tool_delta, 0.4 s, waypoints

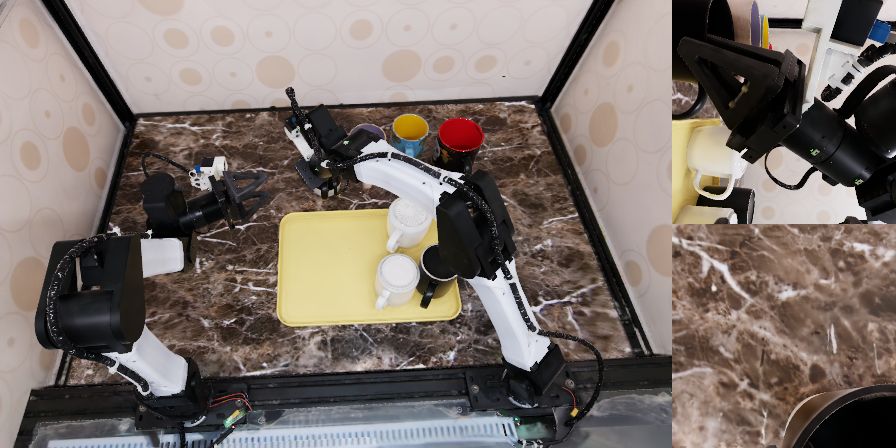R -70 739 579, -36 79 50, 77 -6 64, 10. L -154 659 469, 88 5 47, 3 -100 4, 49. Camera 837, -1 86 51, 100 2 0

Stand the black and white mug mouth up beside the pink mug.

R499504503499500499490 L500500500500500500501
